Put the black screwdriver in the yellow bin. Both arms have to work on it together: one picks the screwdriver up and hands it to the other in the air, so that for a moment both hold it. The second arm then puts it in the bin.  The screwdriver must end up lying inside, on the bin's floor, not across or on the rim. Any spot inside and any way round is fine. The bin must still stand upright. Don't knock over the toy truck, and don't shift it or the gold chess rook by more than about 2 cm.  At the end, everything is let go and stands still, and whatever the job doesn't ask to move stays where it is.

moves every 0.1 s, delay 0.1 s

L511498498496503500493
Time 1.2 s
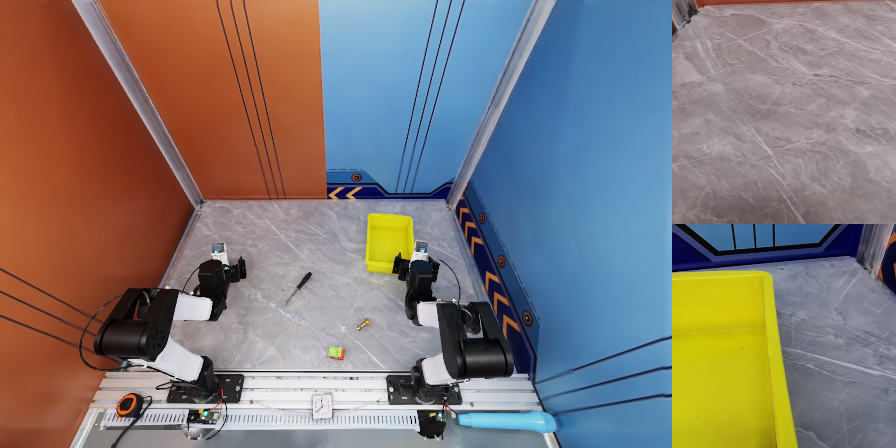C550 R570698376520534592598496480094 L404705376479539590598511518093

L521497496491506501493
L538492494484510502488
L550485494480513502492
L560487490473515503489
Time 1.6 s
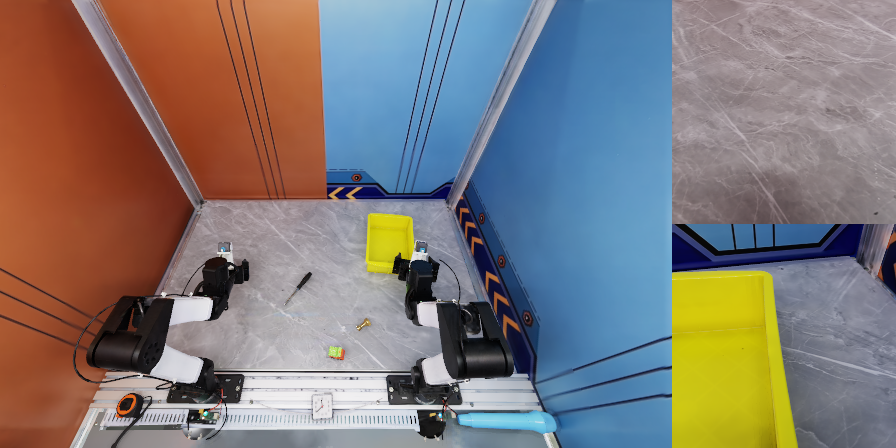C550 R570698376520534592598496480094 L417700376490549587599514504080

L563496482466516504492
L565506475461516506488
L564511470459517507492
L563520467457517508489
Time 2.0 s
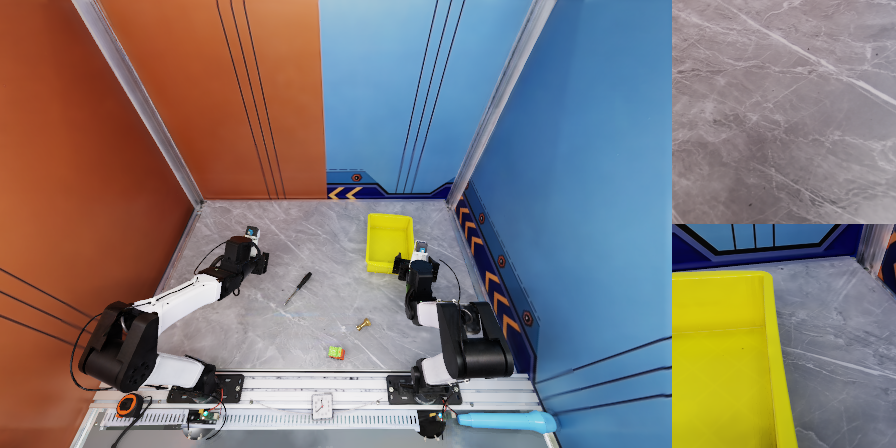C550 R570698376520534592598496480094 L439694376503568573597515482067

L561524465457517508492
L556526465460516508489
L550525467463515507492
L540525469468513506500
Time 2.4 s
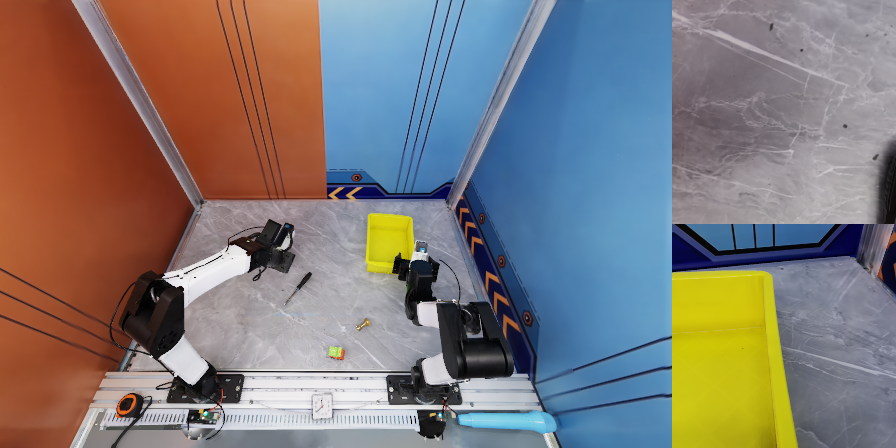C550 R570698376520534592598496480094 L461700371510590543590510458053

L533524473472511505500
L524521476477509504500
L519518480481508503500
L510510484487506502500
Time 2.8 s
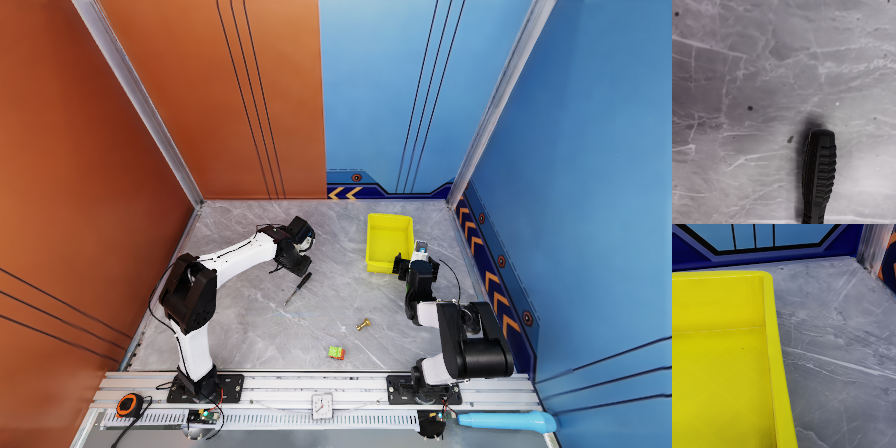C550 R570698376520534592598496480094 L471707367509597521586503449053

L505504488492504502500
L501500491495503501500
L502499494497503501500
L502499496497503501500
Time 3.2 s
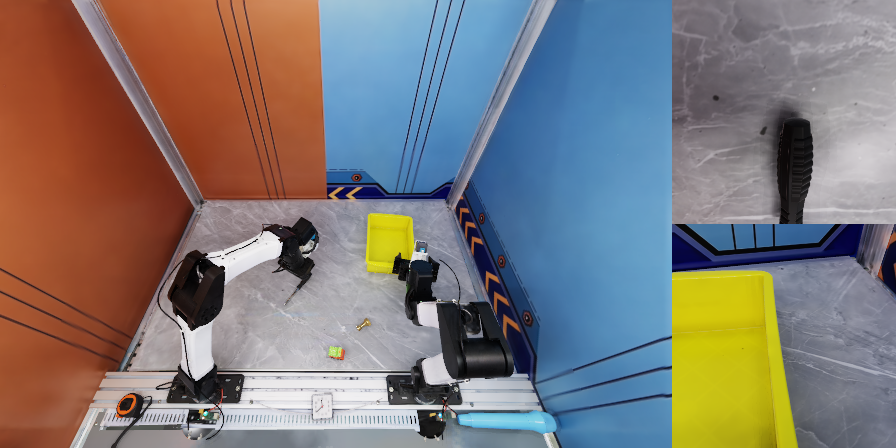C550 R570698376520534592598496480094 L472709365509598516585500447053

L502499496498502501500
L501499497
L500501497
L500501498
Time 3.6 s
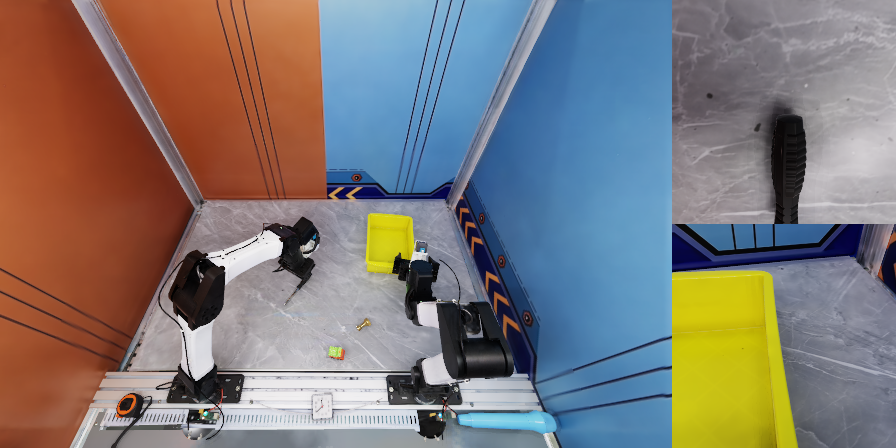C550 R570698376520534592598496480094 L472708364509599514584500446053

hold
hold
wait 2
L504508505500502500500
L509517510500503500500
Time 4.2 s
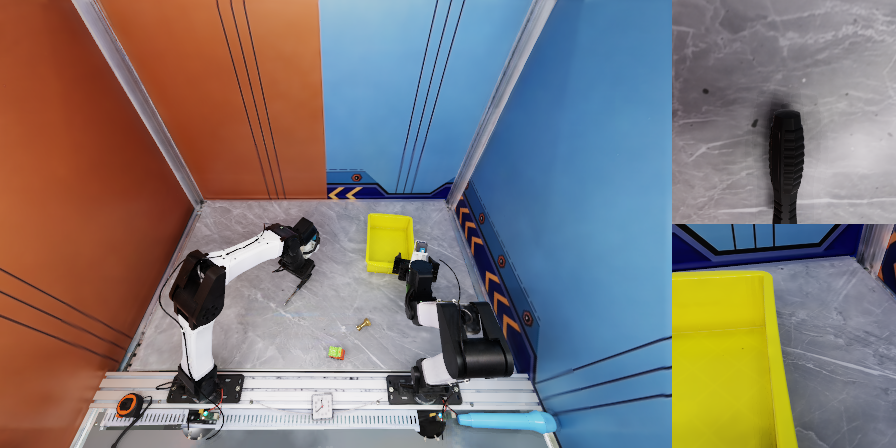C550 R570698376520534592598496480094 L472709364508599513584500445053

L510524511500503500500
L509527510501503499500
L507523507502502498500
L505520506502501498500
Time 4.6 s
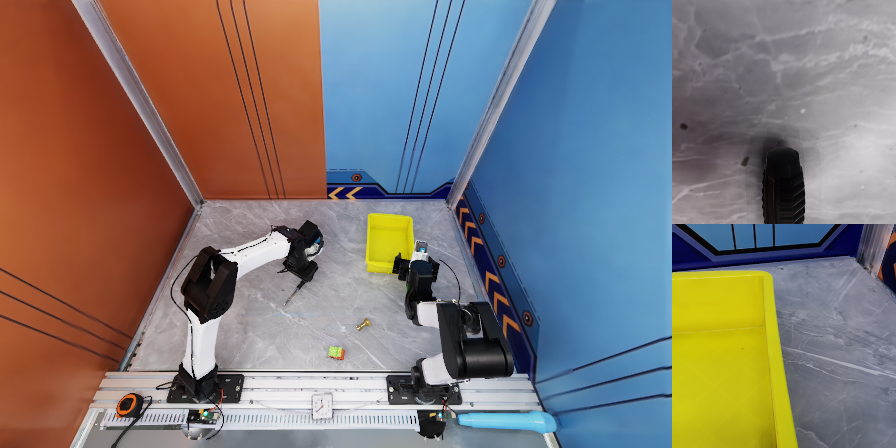C550 R570698376520534592598496480094 L474716366508599512582500443053

L502519502
L500520500
L499515498
L499510498
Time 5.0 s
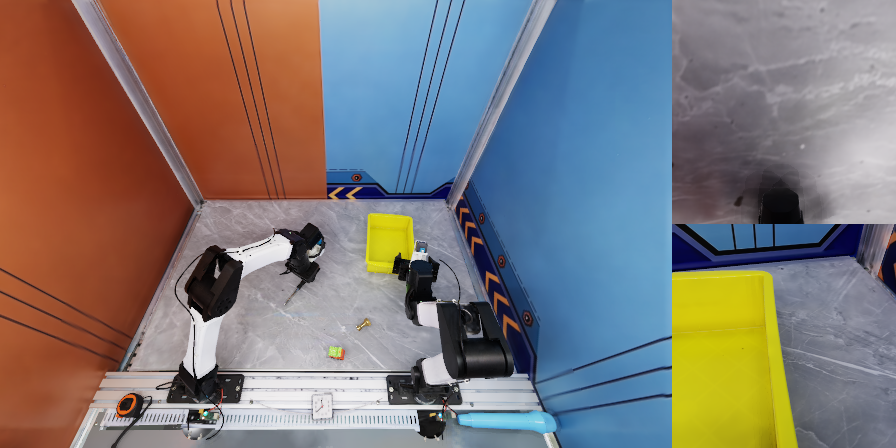C550 R570698376520534592598496480094 L475720367509599513582500443053

L499507498
L499507497
L498507497
L498505497
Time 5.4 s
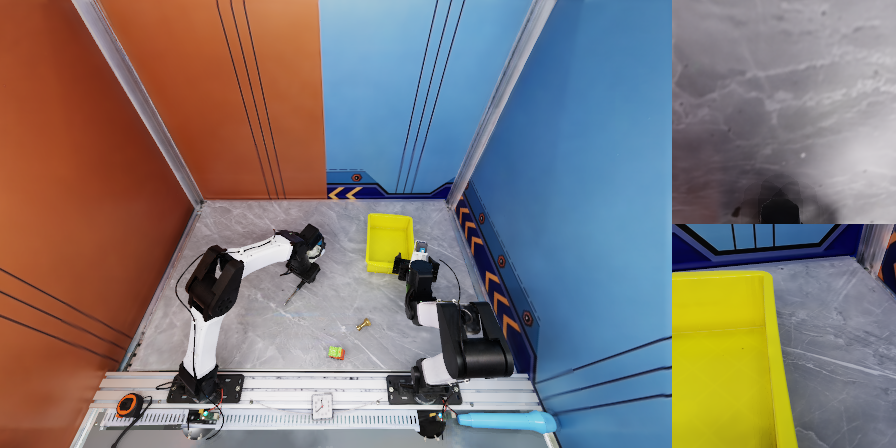C550 R570698376520534592598496480094 L475721367509599513582500443053

L499503499
hold
hold
hold
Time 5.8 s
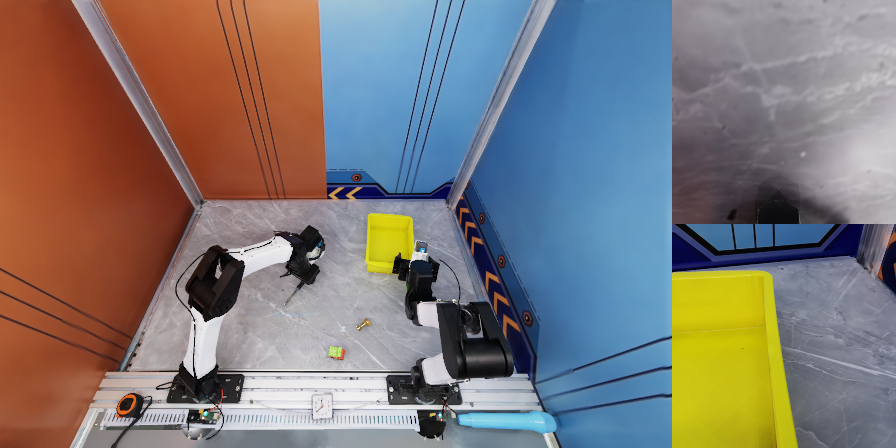C550 R570698376520534592598496480094 L475722367509599513582500443053

hold
L499500500500500500460
L499500500500500500460
L499500500500500500467
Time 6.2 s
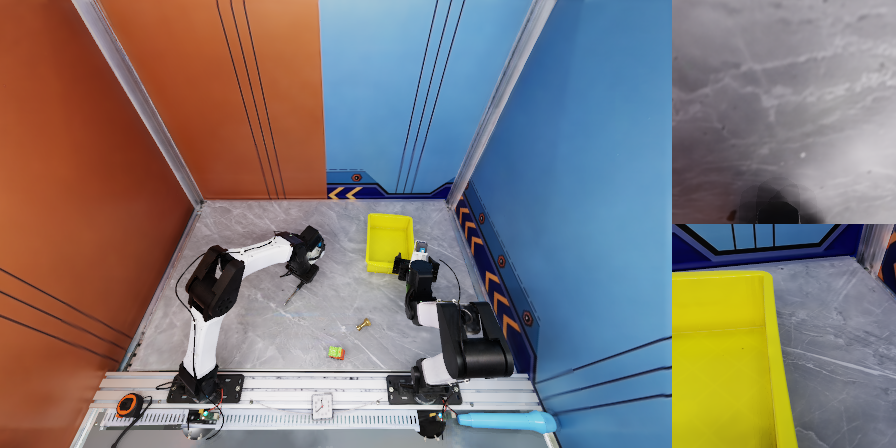C550 R570698376520534592598496480094 L475722367509599513582499443019

L499499500500500500482
L499499500500500500483
L499500500500500500483
R500488500500500500494 L499488500
R499477500500500500494 L500476500
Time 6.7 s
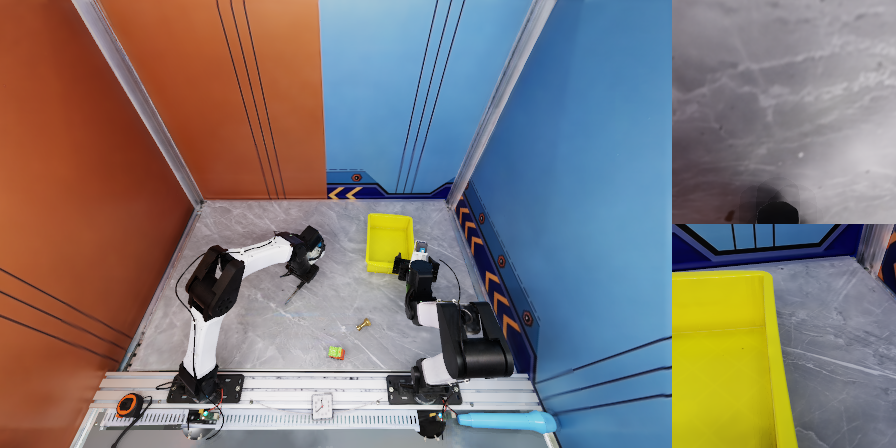C550 R570698375521535592598496480093 L475722367509599513582499443019

R490462497499494506490 L501466499500499491490
R481452495499489512493 L504457501501497481490
R463460487495482520490 L508448501503495469490
R450477479490476525493 L509442503504494462490
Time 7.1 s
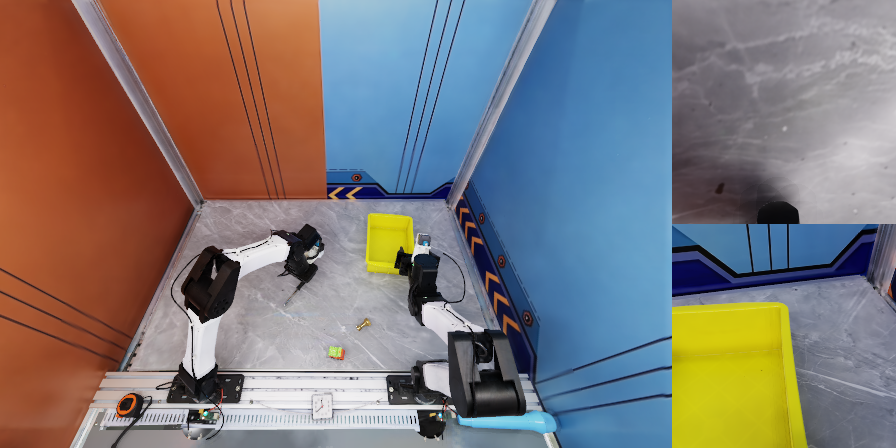C550 R564681374507532594599507491079 L474715364523597510582486445019

R440497473485472528490 L515442504504493457490
R434504470484471529493 L522442504504493454490
R429505469486470531490 L526443502503494453490
R427500469488469532493 L527440501504494452490
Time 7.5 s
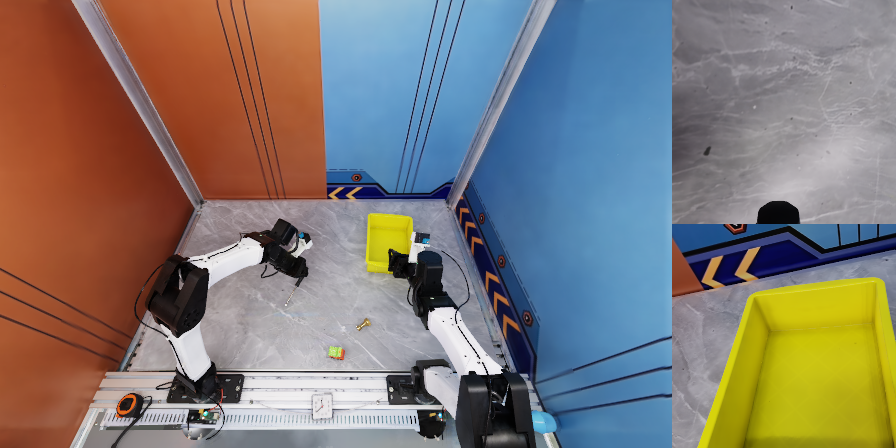C550 R549682367477541588595530511068 L476706363553584513577459452019

R428497469490470532490 L528437502505494452490
R429499467491470532493 L528433502506494452490
R429499466491470532490 L528433503507495454490
R431494469493471532493 L526433503507495456490
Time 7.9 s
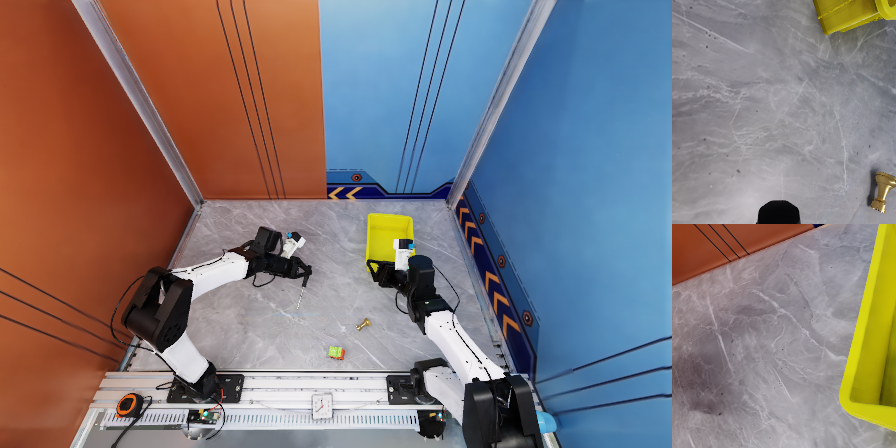C550 R528684357441539571575559530056 L481697359579558518560431459019

R437489473495473531490 L522435504508496460490
R442484475498475529493 L519436504509496464490
R451480479500479527500 L516439504510497469490
R456477481502481524500 L514443503510498473490
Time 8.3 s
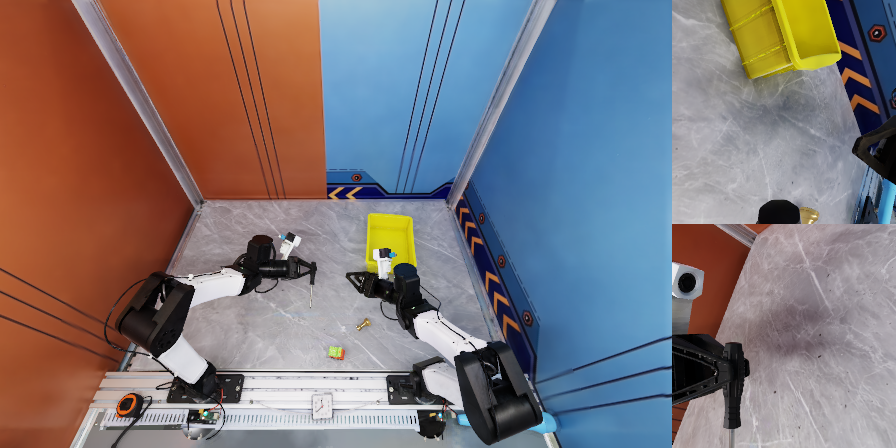C550 R511688349418527550548580536047 L485690360591532526540416463019

R466475485503485521500 L511452502509500480490
R472476487504488518500 L508463501508501486490
R483478492505492513500 L505472501506501491490
R490481494505495509500 L504480500505501494490
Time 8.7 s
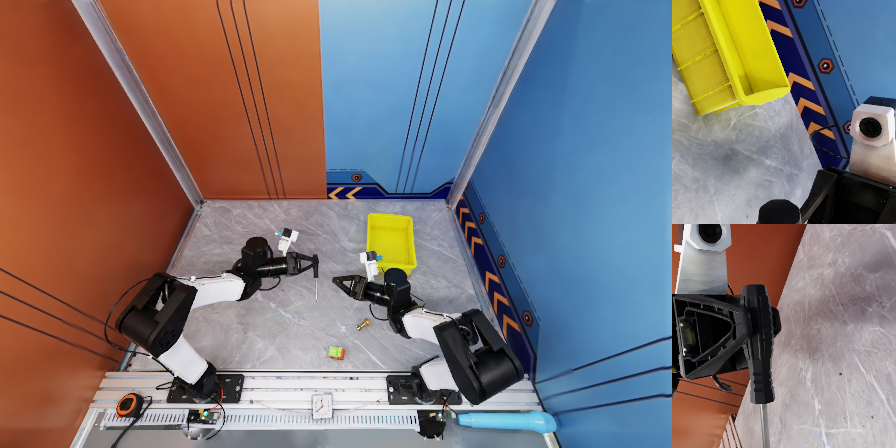C550 R502686345409514539530587539047 L487682360594519528529413460019

R495484497505497506500 L503484499504501495490
R497489497504498504500 L503485499504501496490
R497493497503498502500 L502487499504501497490
R497495497502498501500 L502490499503501498490
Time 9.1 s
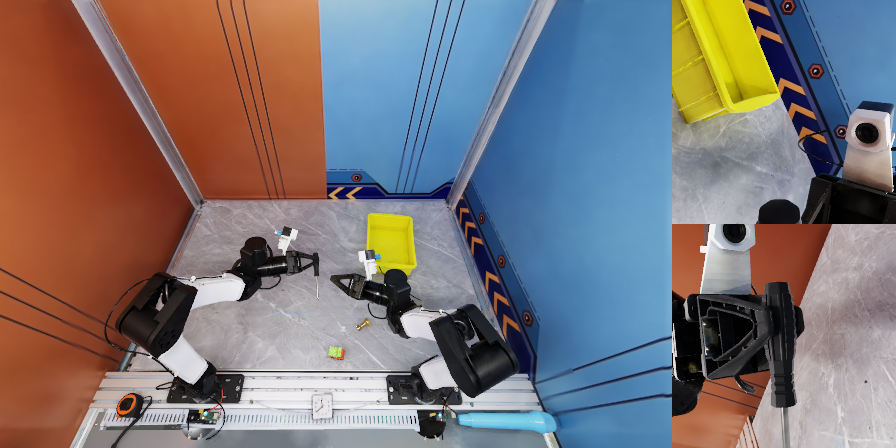C550 R501682345408509539526587542047 L488680360595516528527413459019

R498497497 L501492499503501498490
R499498498 L501494500
R499498499 L500495500
L500497500
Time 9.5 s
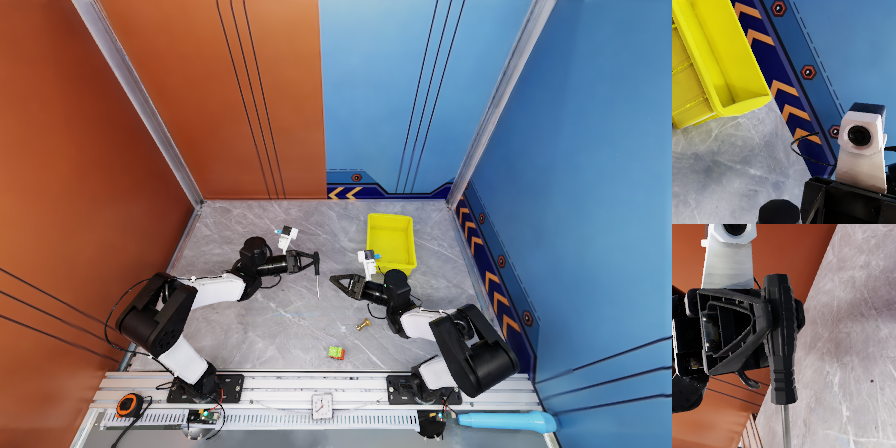C550 R500682345408508537525587543047 L488679360595514528525413457019

L500499500
L500499501
L500499501
R491500506 L500499500
R482500510 L500499501
R475500516 L500499500
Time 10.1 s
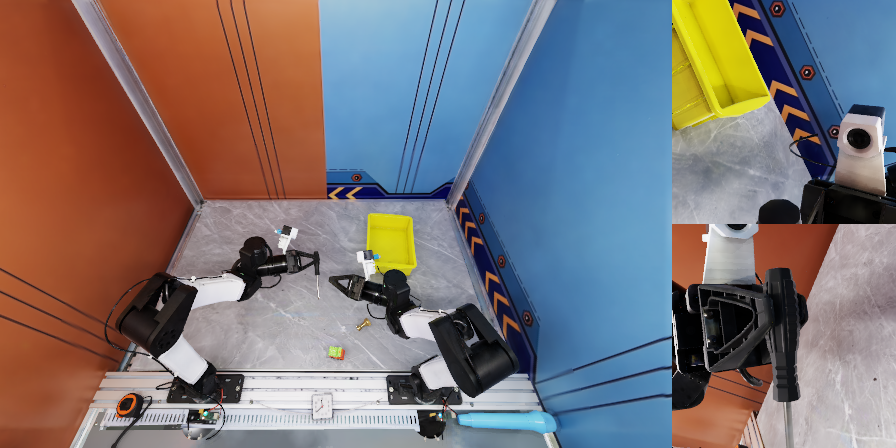C550 R498683344407509535524587543047 L488679360595514528525413457019

R473498521502503501500 L500499501
R476496521502504501500 L500499501
R479496520502504501500 L500499501
R483495518502505501500 L500499500
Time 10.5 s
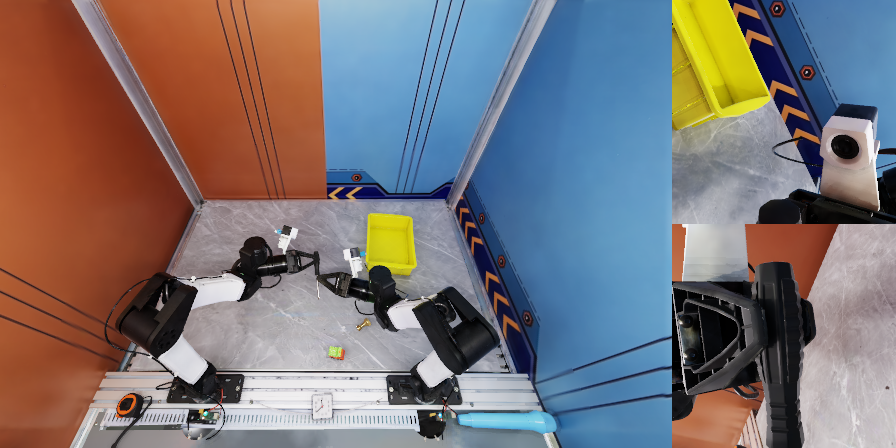C550 R489683347406509533524587543047 L488679360595514528525413457019

R486497516501504501500
R492498512501504501500
R496498511500504501500
R499497509501504501500
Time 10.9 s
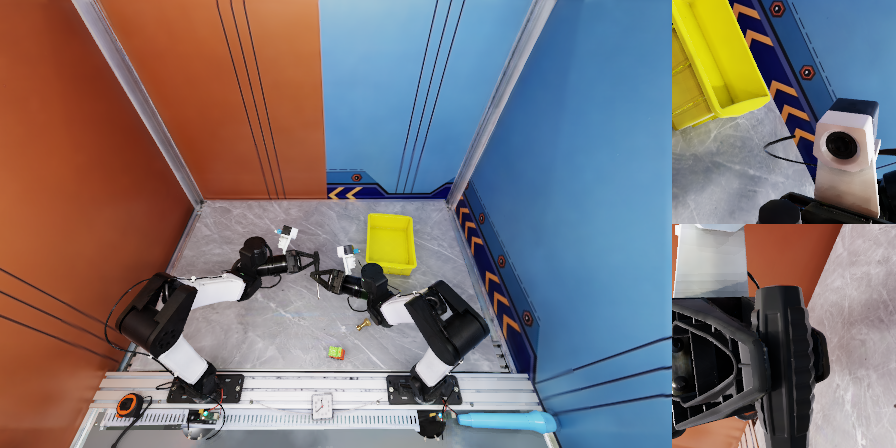C550 R486683349407509535524587544047 L488678360595514528525413457019

R499497508
R499498508
R499498507
R499499506500502500460
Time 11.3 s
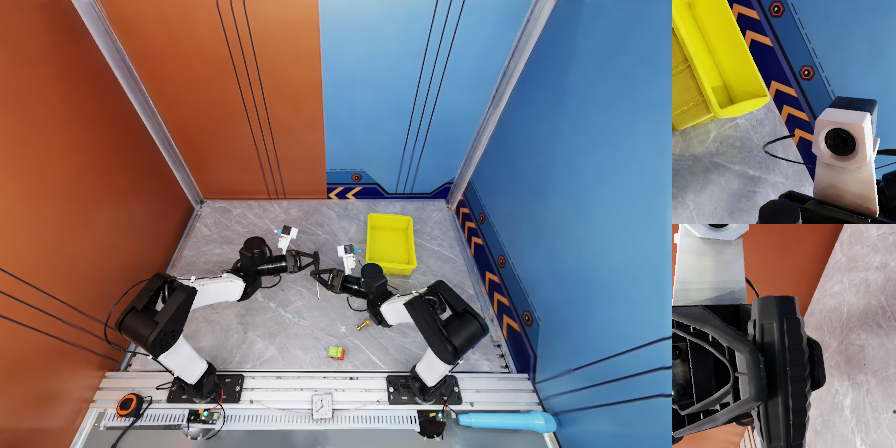C550 R486683350407508536525586544047 L488678360595514528525414456019

R499499504500501500460
R500499502500500500474
R500499501500500500486
R500499501500500500486
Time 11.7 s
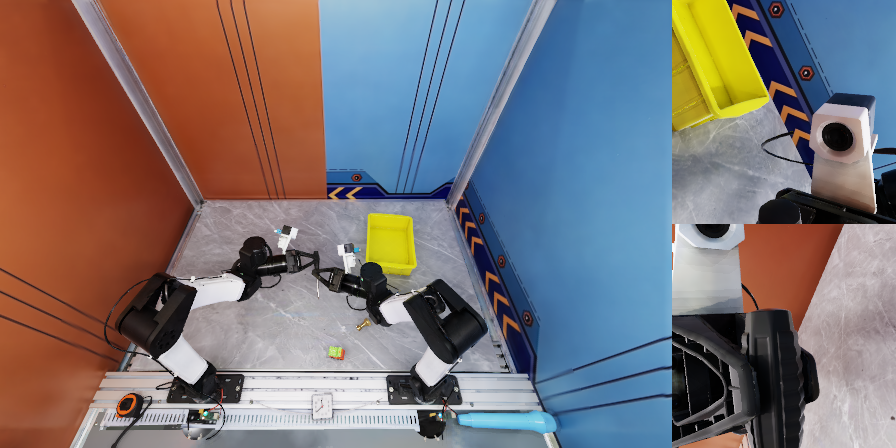C550 R486683351408508537525586544016 L488678360595513528525414456019

R500499501500500500486
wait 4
L500501500499500501527
L500501500499500501527
L500501500499500501522
R501504498
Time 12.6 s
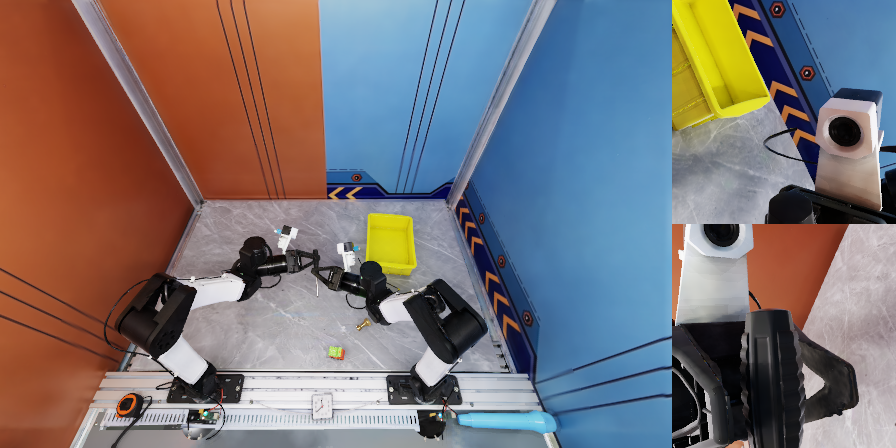C550 R485681352408507537525586545016 L488679360595514528526413457044

R501505498
R501505498
R501505498
R501505498 L490498498
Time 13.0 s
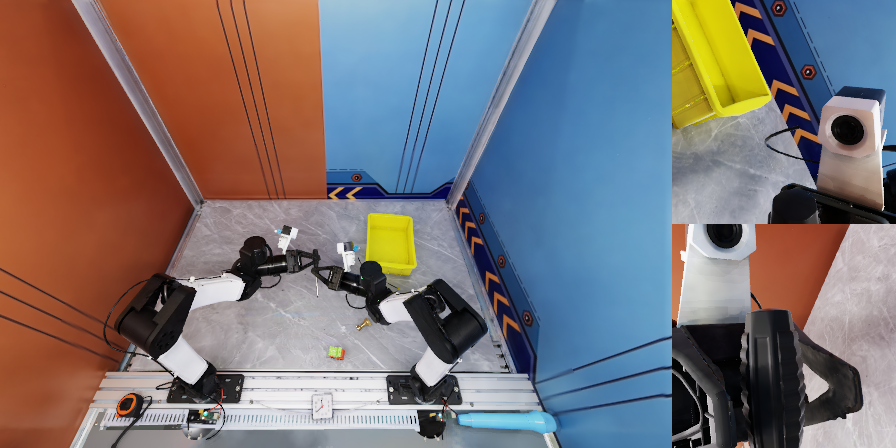C550 R485681352408507537525586545016 L488678360595514528526413457044

R501505498 L480497495
R511505506497501494490 L464497489
R521505514496502489490 L450501486
R538504526495504480490 L444507483497501501500
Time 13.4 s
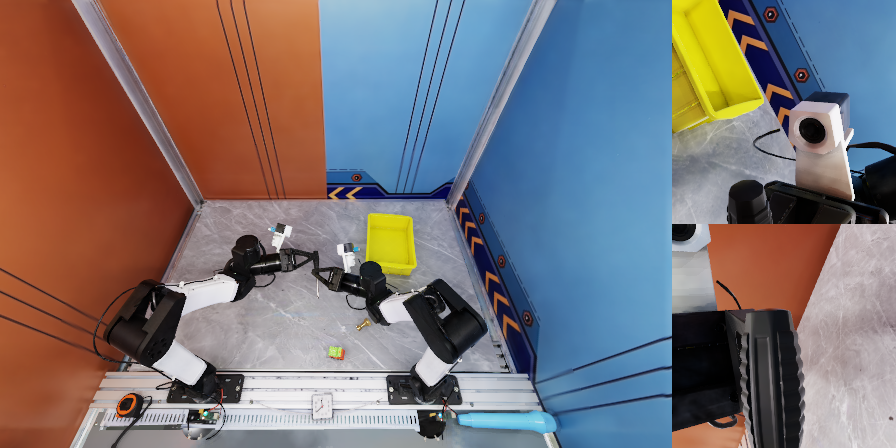C550 R488685353409514538530587540016 L480673359595512530525415454044

R549497536495505474490 L446510482496502501500
R558500540493504467490 L453512481495504501500
R564511538488503462490 L459513481495505501500
R569524533483503458490 L468514482495505501500
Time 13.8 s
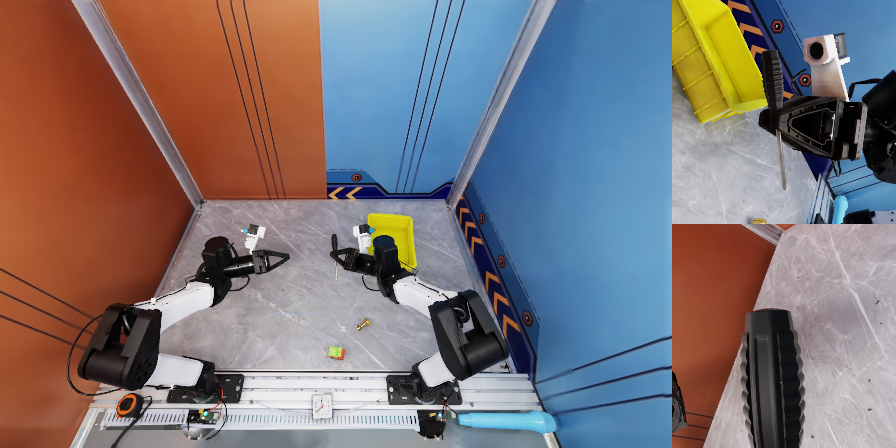C550 R505679371420536548555576534016 L463672357594512532526416453044

R572531529480503456490 L474515482494505500500
R574536526478504455490 L485515485494504500500
R577533524479504455490 L493515488494504500500
R575529523480504457490 L498514490494503500500
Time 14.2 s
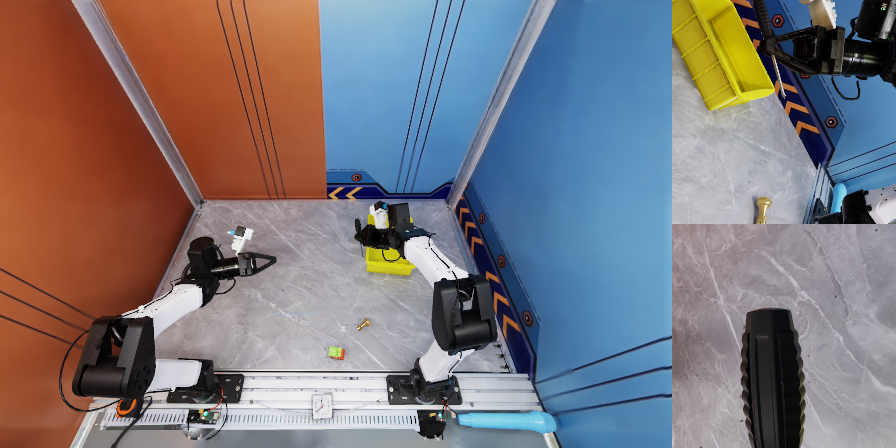C550 R526684388446570546583552519016 L457672354595512529526416453044

R574526523482505459490 L498513492495502499500
R563535519483505462490 L497511494495501499500
R554543515484505464490 L497511495496501499500
R538550508487503474490 L498508497497500499500
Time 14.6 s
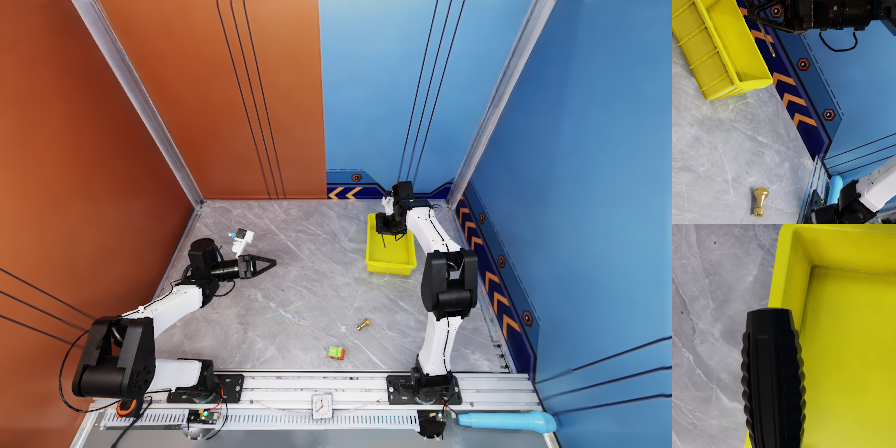C550 R546696400482591537598516507016 L457674352595513528525414455044

R527550505492501484490 L499505499
R516543503496500492490 L499503500
R509539505499500496490
R506534508
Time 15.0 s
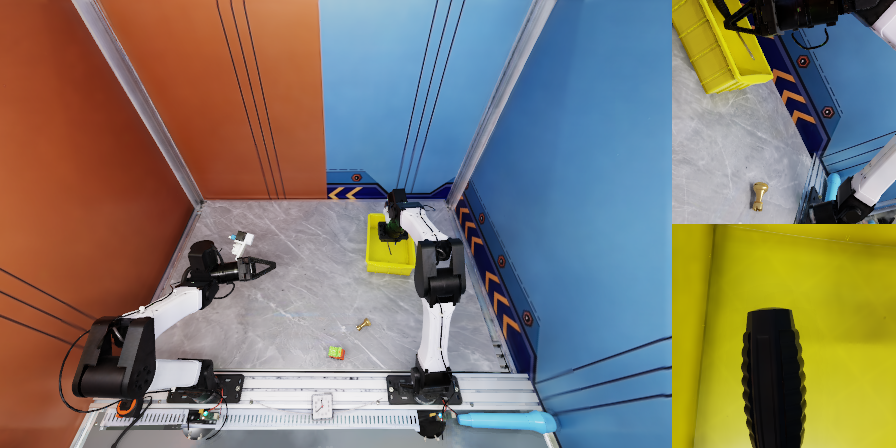C550 R549709400490595531599508507016 L456675352595513527524414455044

R504532508 L500502501
R504525507 L500502501
R503520506
R503512504
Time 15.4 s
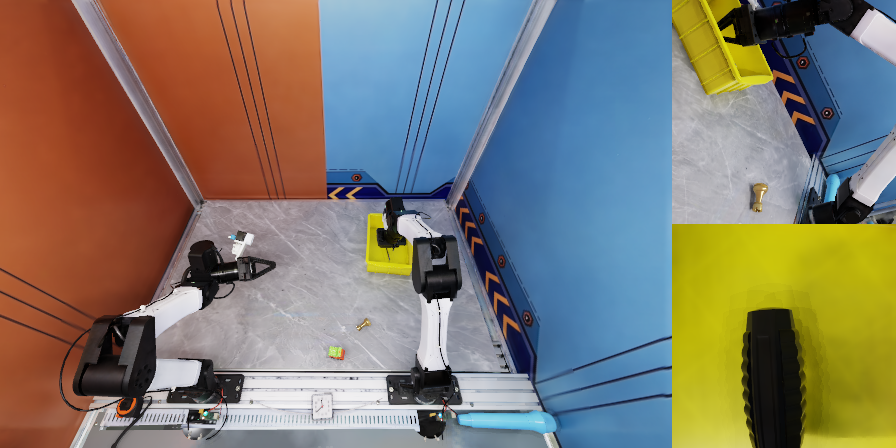C550 R550718402491595531600507507016 L456675352595513527524413456044

R503507502
R503504501
R503503500
R503504498
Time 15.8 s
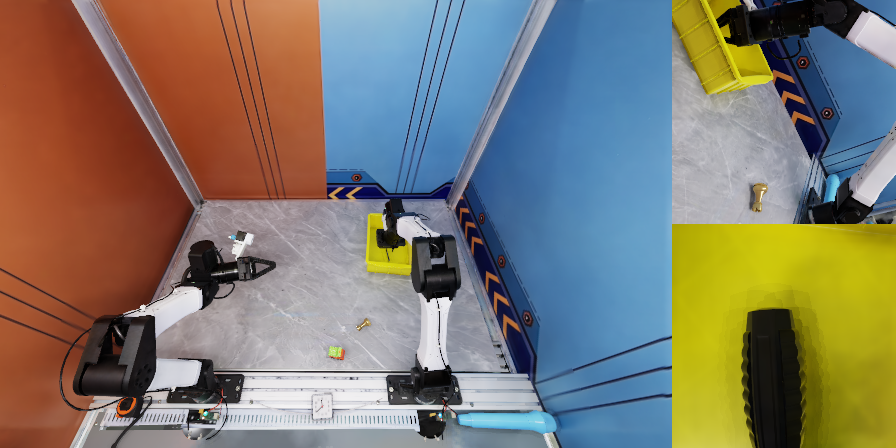C550 R550719403491594533600507507016 L456675352595513527524413456044

R503504498
R503504498
R503503498
R502502498
R502501499
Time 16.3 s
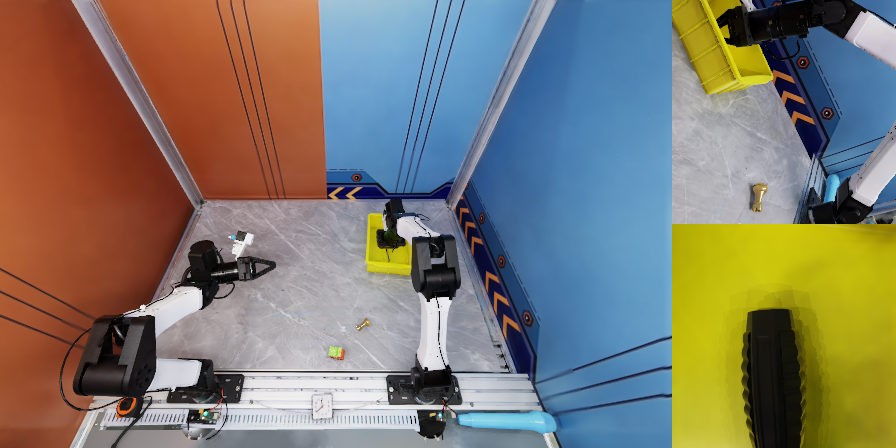C550 R550719403491594532600507507016 L456675352595513527524413456044

hold
hold
hold
R500500499500500500521
R500500498500500500521
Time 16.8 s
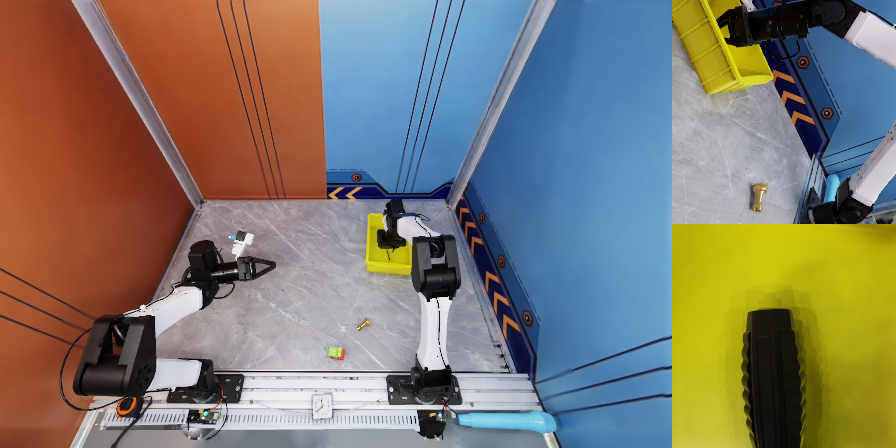C550 R550720403492594532600507507026 L456675352595513527524413456044

R500500499500500500517
hold
R500498501
R500498501
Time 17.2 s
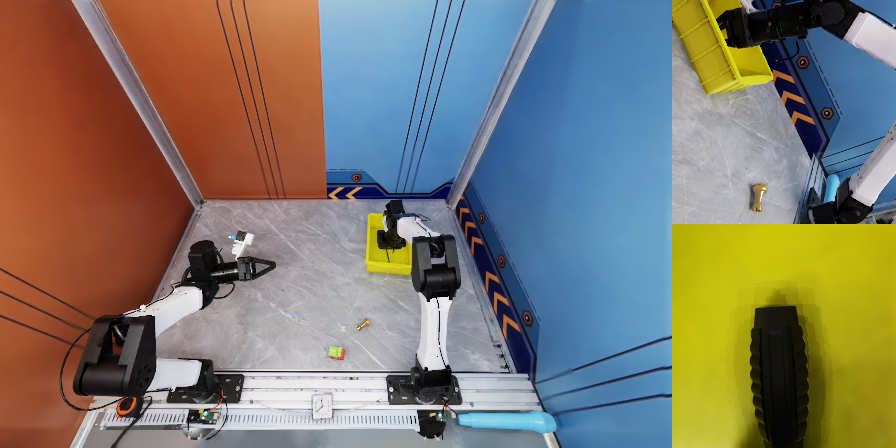C550 R550720402492595531600507507035 L456675352595513527524413456044

R500486499
R500475497
R501454492
R502433491
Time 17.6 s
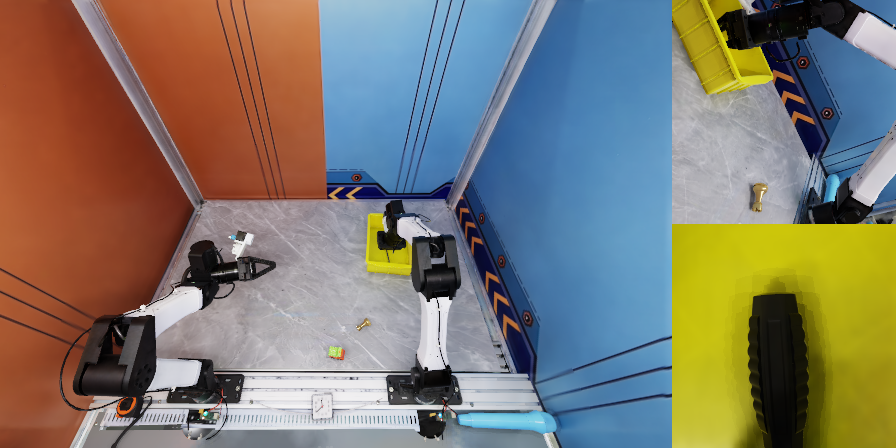C550 R551720400492596528600507506035 L456675352595513527524413456044

R503418484504500500500
R504416475505500500500
R504433464
R504451458
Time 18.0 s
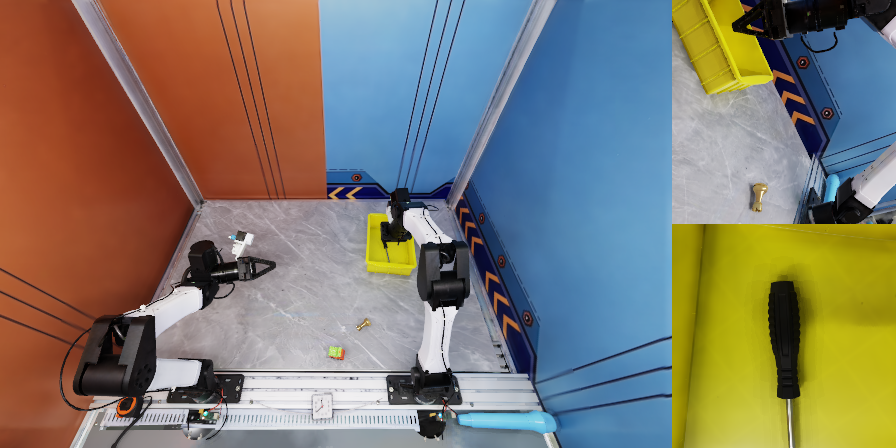C550 R552697396492594533600507507035 L456675352595513527524413456044

R504470460
R504481463
R502487477
R501489487
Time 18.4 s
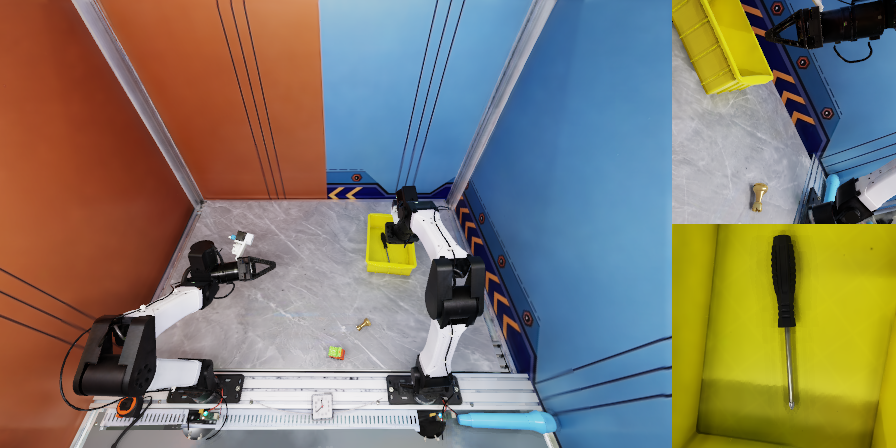C550 R553691385492595531600506506035 L456675352595513527524413456044

R500490494
R500491496
R500491496
R500491497
